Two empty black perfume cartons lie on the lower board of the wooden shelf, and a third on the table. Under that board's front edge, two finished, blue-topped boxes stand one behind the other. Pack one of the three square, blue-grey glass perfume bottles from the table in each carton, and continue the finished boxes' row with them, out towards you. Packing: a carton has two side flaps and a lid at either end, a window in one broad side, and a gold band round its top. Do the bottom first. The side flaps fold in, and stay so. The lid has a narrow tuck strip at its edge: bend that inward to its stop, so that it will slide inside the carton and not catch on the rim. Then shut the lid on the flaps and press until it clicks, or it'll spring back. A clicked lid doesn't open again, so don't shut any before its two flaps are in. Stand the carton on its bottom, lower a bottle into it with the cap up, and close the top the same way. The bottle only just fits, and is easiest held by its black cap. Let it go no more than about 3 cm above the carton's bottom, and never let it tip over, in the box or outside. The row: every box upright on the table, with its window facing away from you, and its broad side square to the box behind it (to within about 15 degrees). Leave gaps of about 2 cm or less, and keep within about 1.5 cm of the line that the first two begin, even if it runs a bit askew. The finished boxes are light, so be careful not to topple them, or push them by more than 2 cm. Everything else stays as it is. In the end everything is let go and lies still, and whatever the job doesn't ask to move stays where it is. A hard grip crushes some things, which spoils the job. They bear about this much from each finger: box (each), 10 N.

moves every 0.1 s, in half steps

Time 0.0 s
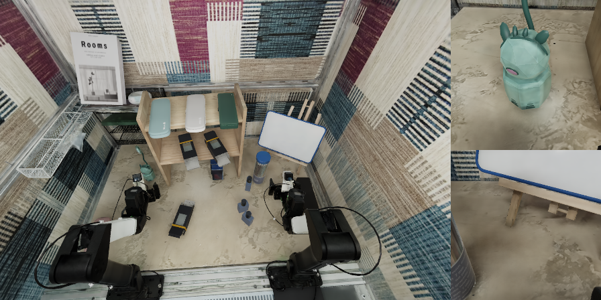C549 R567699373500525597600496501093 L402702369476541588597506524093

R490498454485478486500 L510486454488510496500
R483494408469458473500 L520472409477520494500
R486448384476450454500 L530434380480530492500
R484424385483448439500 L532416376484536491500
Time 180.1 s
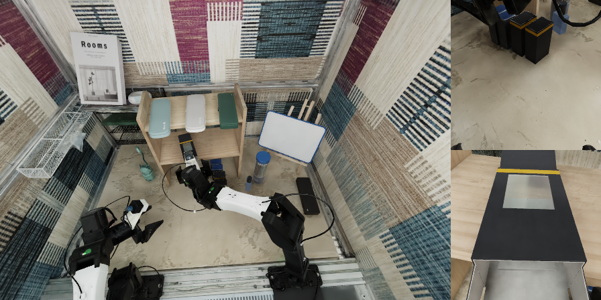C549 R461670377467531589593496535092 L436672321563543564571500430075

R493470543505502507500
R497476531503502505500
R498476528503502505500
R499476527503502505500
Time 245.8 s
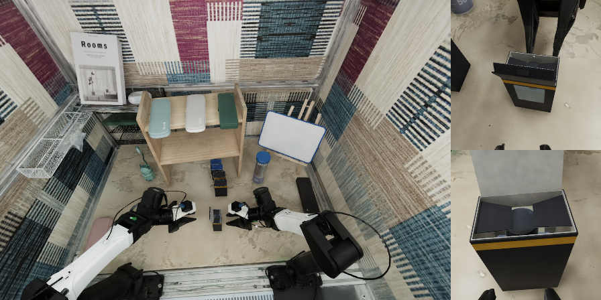C549 R500705327408540499500504600032 L469687324578557524523510403023

R487464509514496520500 L504474519518500498500
R494482502505498511500 L500480514512500499500
R498490497503498508500 L502484511510500500500
R499494496 L501486509507500500500
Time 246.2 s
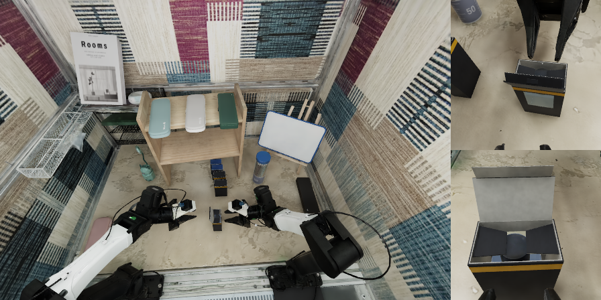C549 R498701328406534499499500600032 L470684326579556527522515404023

R501498494 L501492504
R501504494
R502504496
R502504499
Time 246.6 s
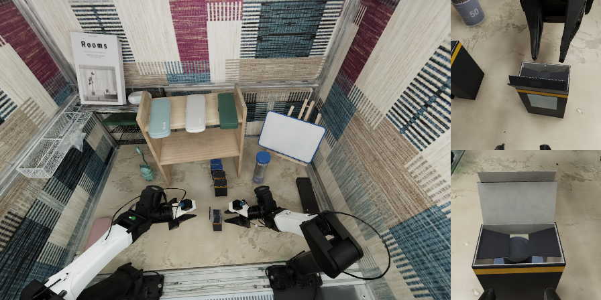C549 R498701328406533499499500600032 L470684326579555528522516404023

R502504499
R502504499
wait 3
R500502500499500498540
R500502500499500498540
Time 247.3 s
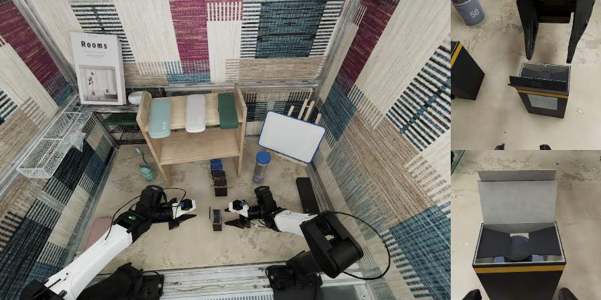C549 R499701328406533499499500600061 L470684327579555528522516404023

R500502500499500498528
R500502500499500498508
hold
hold
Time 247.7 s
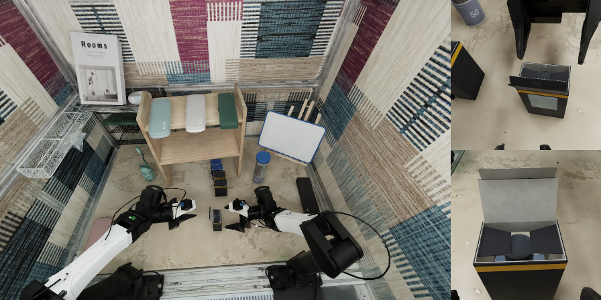C549 R499701328406533499499501600079 L470684327579555528522516404023

hold
hold
R484502509507500507500
R469504514515498514500
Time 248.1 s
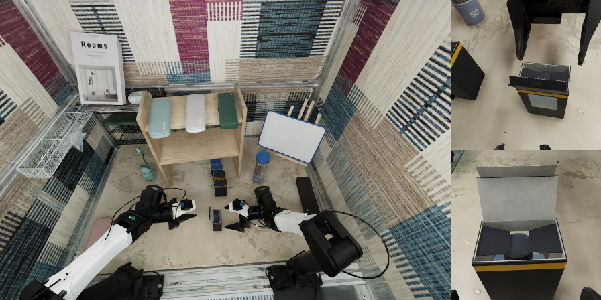C549 R498702328405533499499500600079 L470684327579555528522516404023

R459514514513498515500
R457514505510498515500
R465504502510498515500
R473500504508500512500
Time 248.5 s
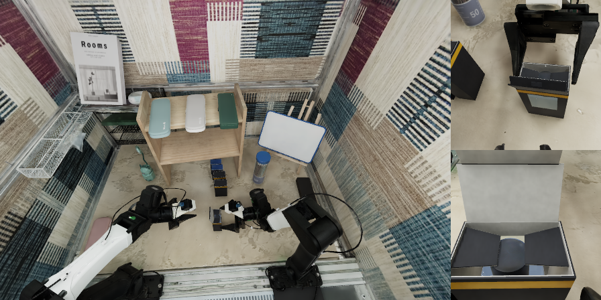C549 R493707329404528497497499600079 L470684327579555528522516404023

R479502502506502508500
R482506498502500506500
R485510496
R488512496498500504500
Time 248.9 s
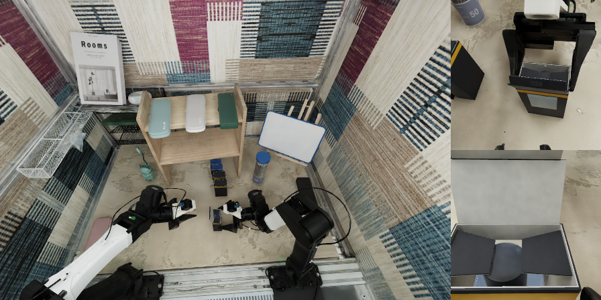C549 R491708329403526497496499600079 L470684326579555528522516404023

R487512495
R487510495497500502500
R488506493
R492500498
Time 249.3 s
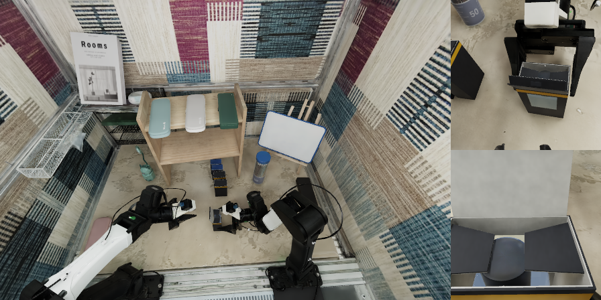C549 R490710329403526496496501600079 L470684326579555527522516404023

R492498498
R494498499
R494500499
R494500499
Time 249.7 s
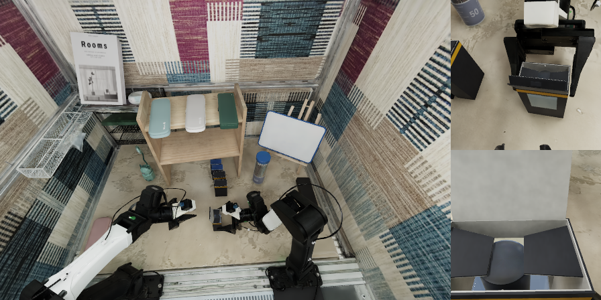C549 R490710329403525496496501600079 L470684326579555527522516404023

R494500499
hold
hold
hold
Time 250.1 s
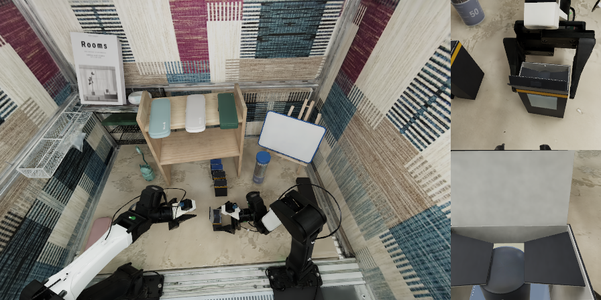C549 R489710329403525496496500600079 L470684326579555527522516404023

hold
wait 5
R502502499500500500495 L523516501492506503500
R502502499500500500495 L544530504485514506500
R502500499500500500495 L561540507480518509500
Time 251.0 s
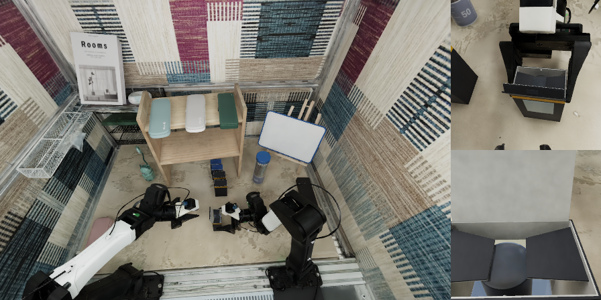C549 R489710328403525496497501600074 L474686327579558522518512402023

R500498500500500500495 L563542508478518510500
R498498501503500501495 L557524505487516506500
R498498501503500501495 L550510502493514505500
R498498501503500501495 L539496500498510501500
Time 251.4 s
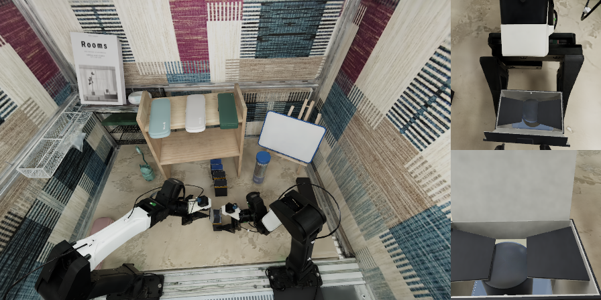C549 R489710328403525496497501600067 L483688328578561511508507401023

R500498500500500500495 L533488499502508499500
R500498500500500500495 L526476499505506497500
R500498500500500500495 L523466499508506494500
L532482500503508498500
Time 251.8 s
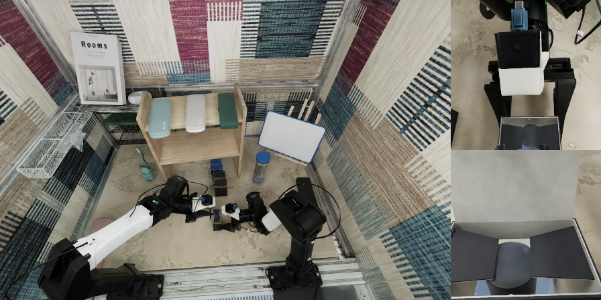C549 R489710328403525496496501600061 L487683328581558510504511401023

L540500499498510501500
L530524498492508506500
L513548498487502509500
L494550499487498509500
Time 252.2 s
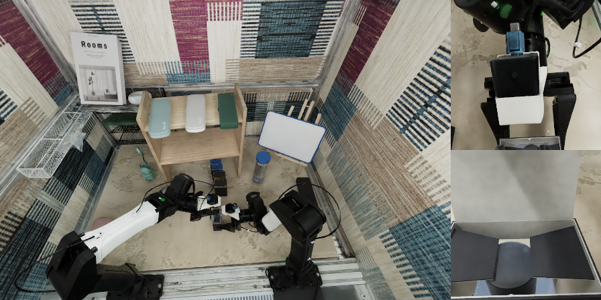C549 R489710328403525496496501600061 L492683328581559506500510401023

L486544497488496508500
L481546496488494508500
L478554493487494509500
L475556495485494510500
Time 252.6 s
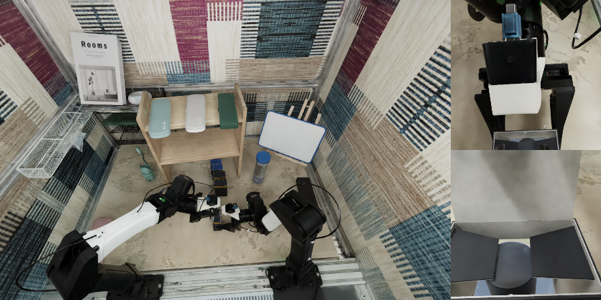C549 R489710328403525496497501600061 L490686328579560505501508400023

L474552498487492509500
L479546497488494508500
L484542494488496508500
L499518496495500503500
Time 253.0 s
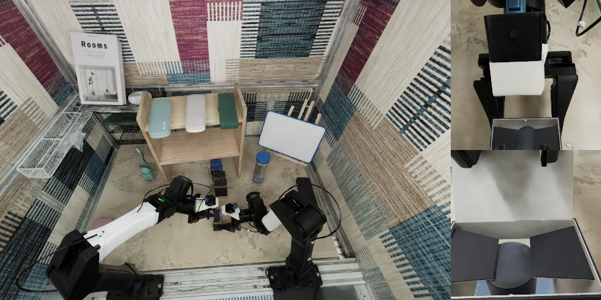C549 R489710328403525497497501600061 L489688328579562506503506400023

L511500495500502500500
L508478494507502495500
L504456499512500492500
L476456500513492491500
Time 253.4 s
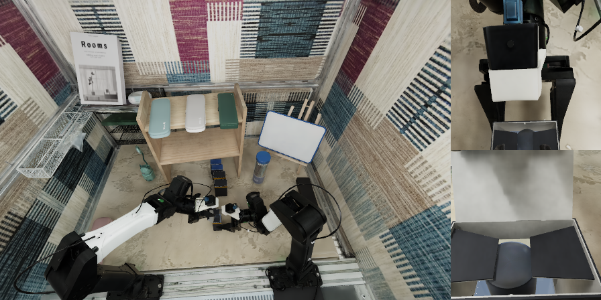C549 R489710328403525497497501600061 L489685327580560507502509400022

L453464498513486491500
L453486496507486495500
L452520497497486502500
L460540498492488506500
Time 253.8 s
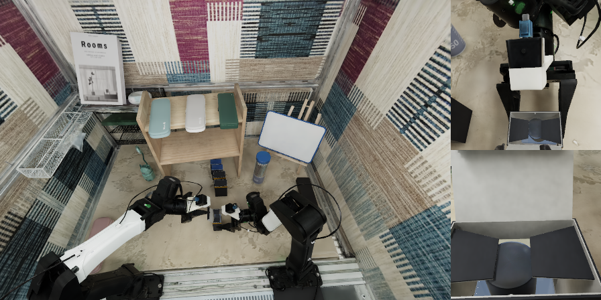C549 R489710328403525497497501600061 L483679328582556516509515402022

L459550497488488508500
L469540494492490506500
L482534495492494506500
L489534495491496504500
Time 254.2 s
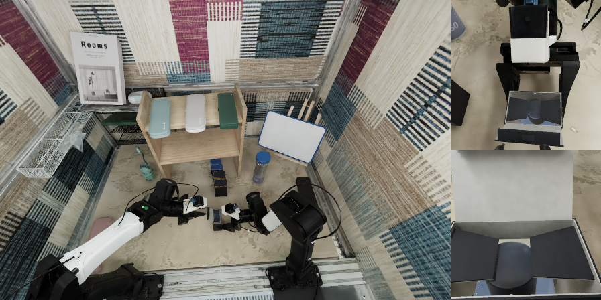C549 R489710328403525497497501600061 L479683328580557517512513402022

L491540497489498505500
L491546497487498506500
L493548497486498507500
L495548496486498507500
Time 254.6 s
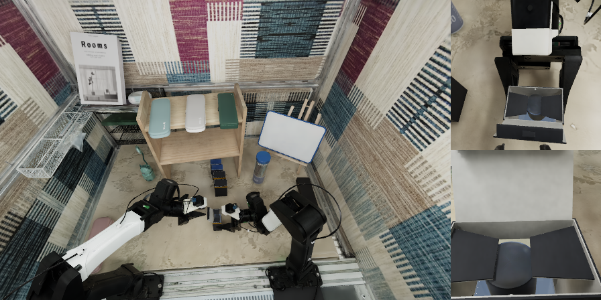C549 R489710328403525497497501600061 L479685328579559516512510401022

L495546493486498507500
L495540493489498505500
L493536493489498505500
L494532495492498506500
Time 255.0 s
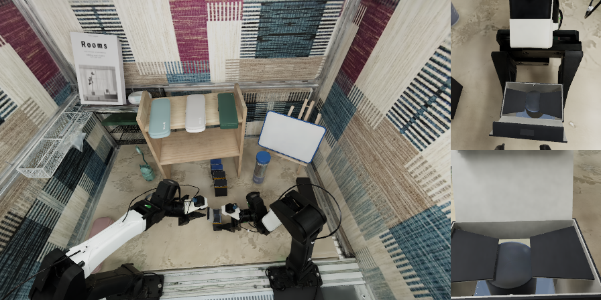C549 R489710328403525497497501600061 L479687328579560515512509401022

L494530495492498506500
L494530495492498506500
L494530495492498506500
L494526495493498505500
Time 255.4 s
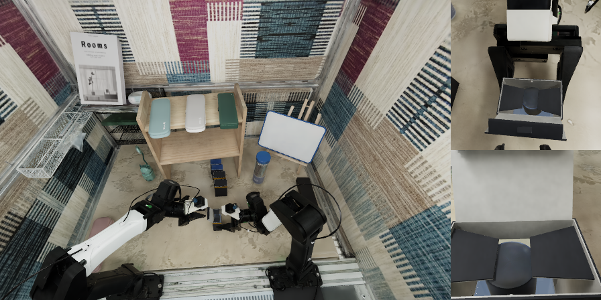C549 R489710328403525497497501600061 L479689327578561514512507401022

L496518498
L497506499
hold
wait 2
L512504504497504499500
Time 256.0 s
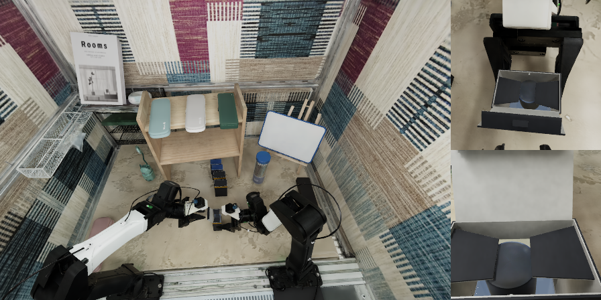C549 R489710328403525497497501600061 L478691327577563513513505401022

L523512506496508501500
L535504505497510499500
L546482507503514498500
L549452508512514492500
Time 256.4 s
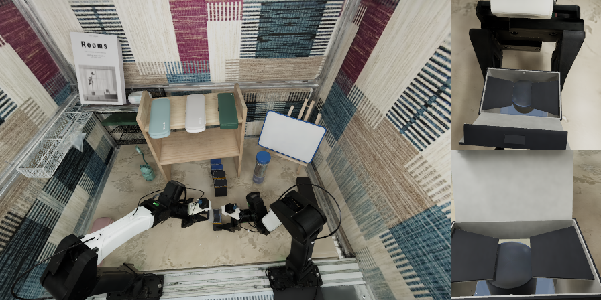C549 R489710328403525497497501600061 L481694327576565508509501400022

L546442510515512490500
L535438505516510489500
L533432502518510488500
L541446503513512491500
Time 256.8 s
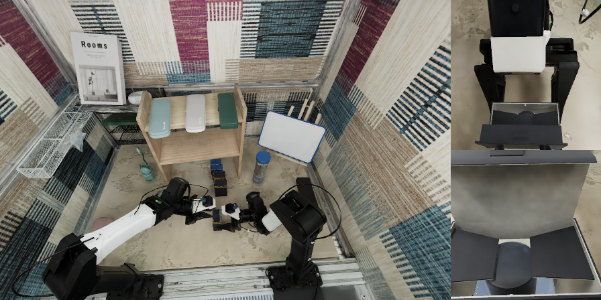C549 R489710328403525497497501600061 L486689328578562508505506400022

L551462504509514492500
L537484504502510496500
L518510502497506499500
L500514500497502502500
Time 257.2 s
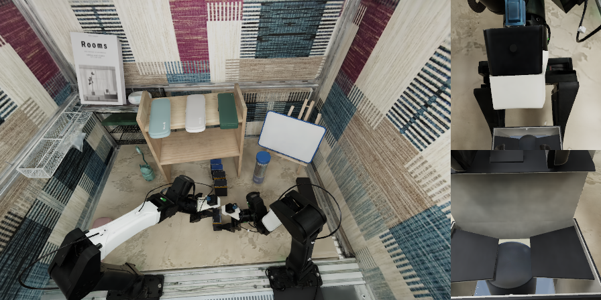C549 R489710328403525497497501600061 L490688328579561505502506400022

L493512500497500502500
L489520498495498503500
L483528497492498506500
L483528497492498506500
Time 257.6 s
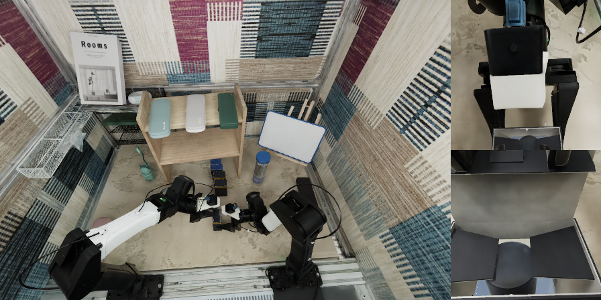C549 R489710328403525497497501600061 L490688328580560505501506400022

L485528496493498507500
L495514496497500507500
L505498497502502503500
L499480496507500500500
L493460497512498497500
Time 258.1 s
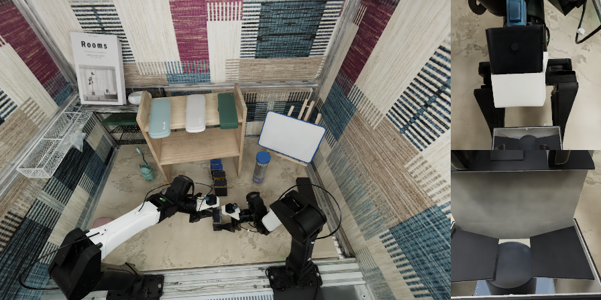C549 R489710328403525497497501600061 L490687328580560505502506400022

L467462498514490495500
L446466496512486497500
L451480495508488497500
L457498498503488501500
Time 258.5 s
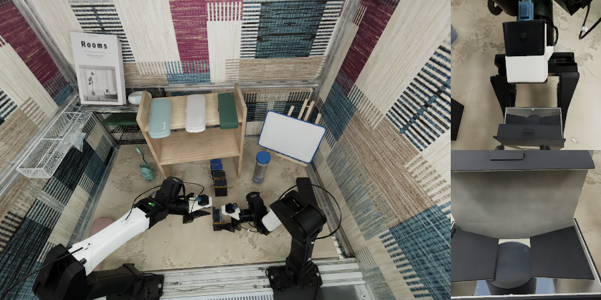C549 R489710328403525497497501600061 L484683328581558514508512401022

L466512497498492501500
L465518495497492502500
L476504497
L489502495498498501500
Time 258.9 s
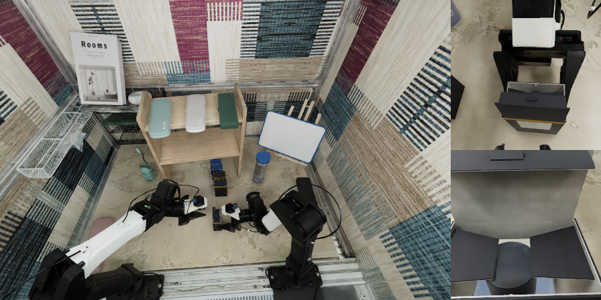C549 R489710328403525497497501600061 L479687328579559516513509401022

L498504494
L499510496497502502500
L499514496495502503500
L501516497493502505500
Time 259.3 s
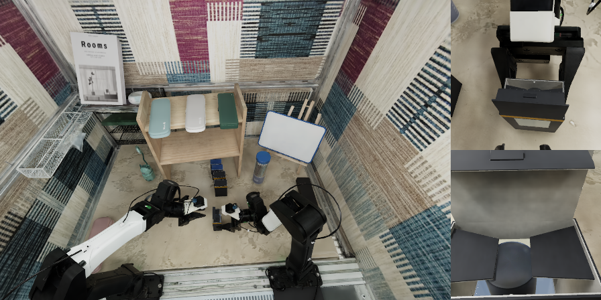C549 R489710328403525497497501600061 L479689328578560515513508401022

L501518497493502505500
L501516497495502503500
L501508497
hold
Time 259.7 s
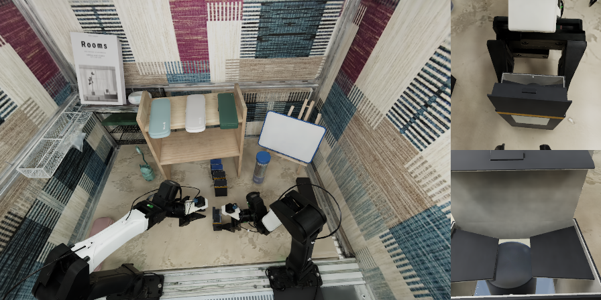C549 R489710328403525497497501600061 L479691328578562513513505401022

hold
hold
L513502498498506501495
L528502498497510502495
L539498500497512502495
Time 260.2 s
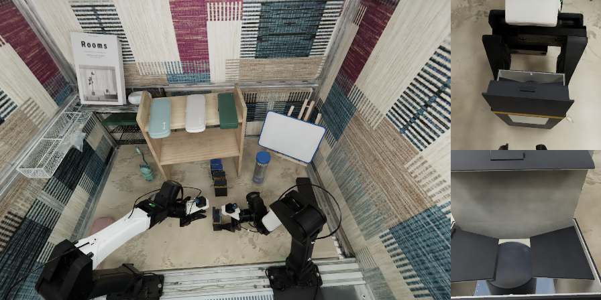C549 R489710328403525497497501600061 L480693328577563510511503401017

L547486502502514499495
L547480504503512498495
L545482506503512498495
L543488507502510499495
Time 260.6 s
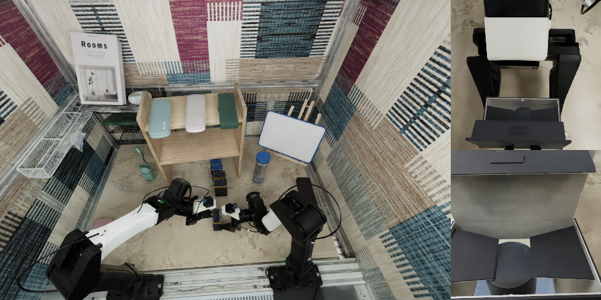C549 R489710328403525497497501600061 L486693327577564505505502400010

L541494506502510499500
L535500505500510500500
L532506505498508501500
L528508505498506501500
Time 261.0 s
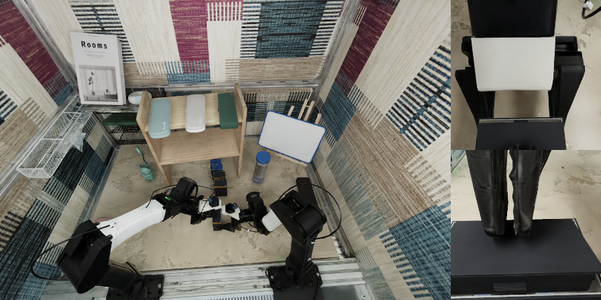C549 R489710328403525497497501600061 L490696328576565500501499400006

L524510503497506502500
L512512504497504502500
L504522502493502505500
L499520498493500505500
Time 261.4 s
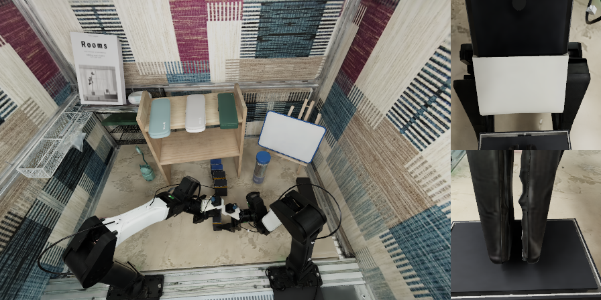C549 R489710328403525497497501600061 L492696329576565499500498400006

L498520497495500506500
L498522497495500506500
L497522495495500506500
L495506496499500503500
L495488496503500501500
L487470495508498497500
L478450496514496493500
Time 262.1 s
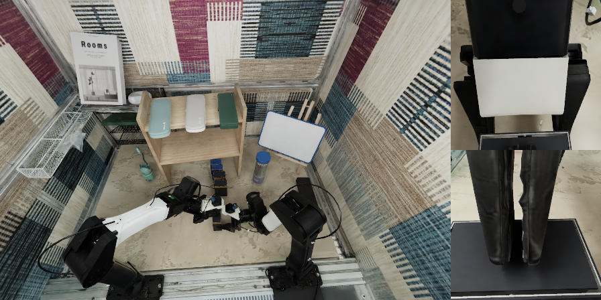C549 R489710328403525497497501600061 L492696328576565499500499400006

L461444493516490491500
L452444497518488490500
L452454497516488491500
L467470498510492493500
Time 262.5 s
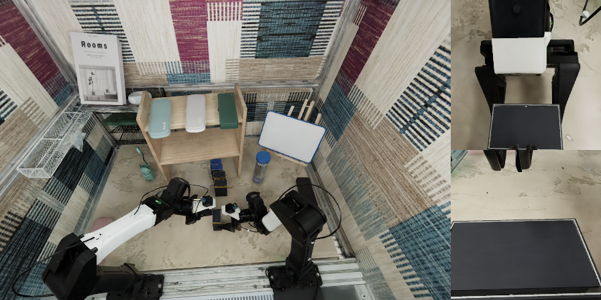C549 R489710328403525497497501600061 L485689328578562509506506400006

L474476498508494494500
L477478499507494495500
L477474499508494494500
L479470497510494493500
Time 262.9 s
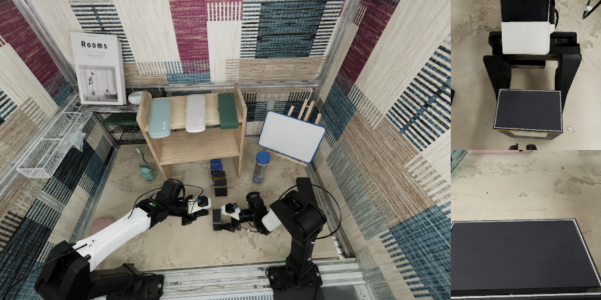C549 R489710328403525496497501600061 L481688328578561512510507401006

L480472499511496495500
L482474498509496496500
L483476500509496496500
L483478497508496494500
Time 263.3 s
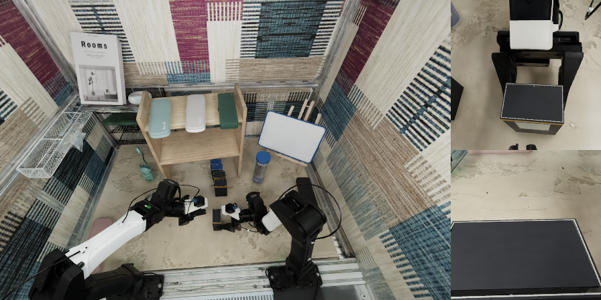C549 R489710328403525496497501600061 L479687328579560516513509401006

L486482497507498495500
L492482498507498495500
L499482498505500497500
L501482497505502497500
L499482498507502495500
L499480498507502495500
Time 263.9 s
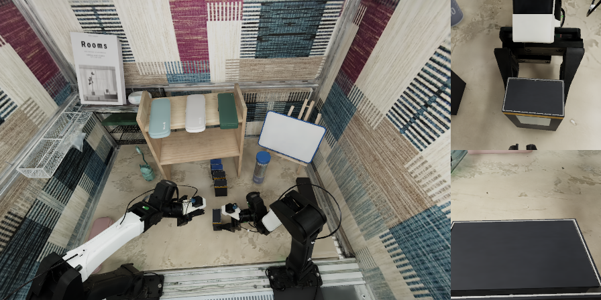C549 R489710328403525496497501600061 L478686328579559517514510402006

L501482497505502497500
L502486499
L502494499
L502496499
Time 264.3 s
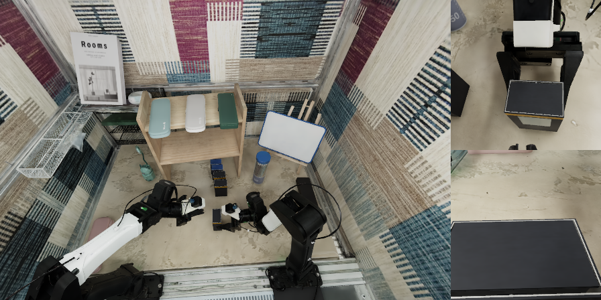C549 R489710328403525496497501600061 L477685328579559518514512402006

L503494501
L503494501
L503494501
L502494503
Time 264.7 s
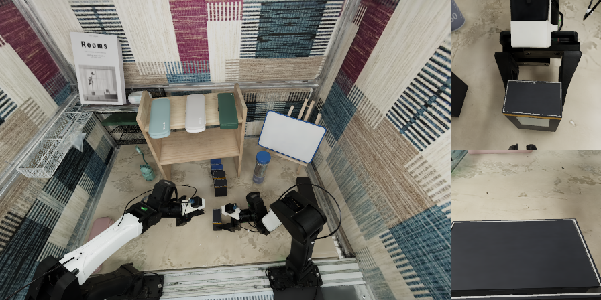C549 R489710328403525496497501600061 L477685327579559517513511402006

L502496503
L502496503
hold
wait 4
R502482499496500498500 L461484493507486495500
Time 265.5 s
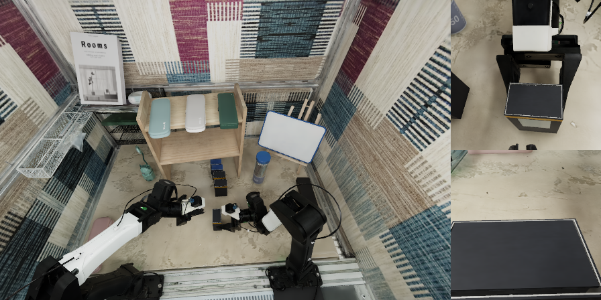C549 R489710328403525496497501600061 L477684328580558518514512402006

R505464497493502493500 L423464483510474490500
R505444511495512489500 L389460469503458486500
R506438527498522487500 L380468456489452481500
R512466535490546475500 L384492448473450478500
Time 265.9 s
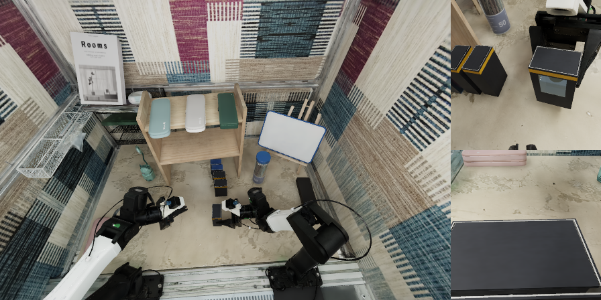C549 R490698330403526502502497600061 L460674326577548542537518409006

R519494535482566466500 L387510444460450474500
R526514538475582464500 L382510455467444474500
R533528545475592464500 L376502468479440476500
R542540551476602468500 L424510474483462482500
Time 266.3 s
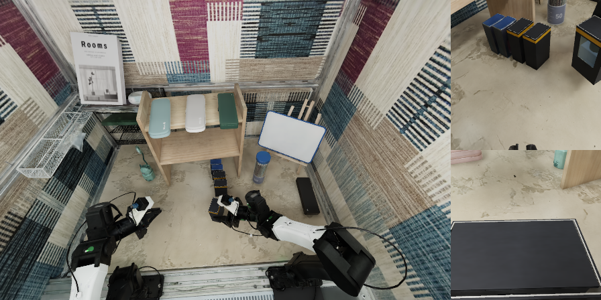C549 R490693333412538530532500595061 L436670324562543566571507429006

R546542553481606472500 L476516475487488487500
R550532555489610481500 L516512477492510491500
R552518559499612488500 L514508485497508495500
R551502560510612500500 L509508489498506497500
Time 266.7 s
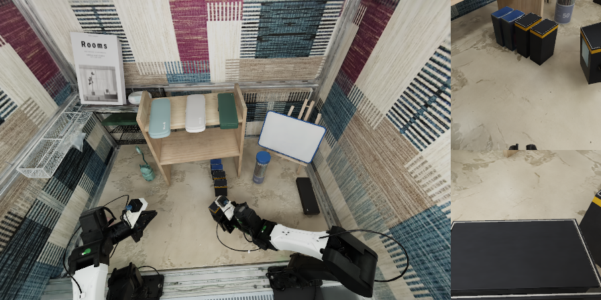C549 R492698334436549559568499573061 L435671322562543566572502431006

R547490562518612509500 L507508493
R548490559527610515500 L505508494
R546482556537608523500 L504508495
R536484548540598526500 L501506497
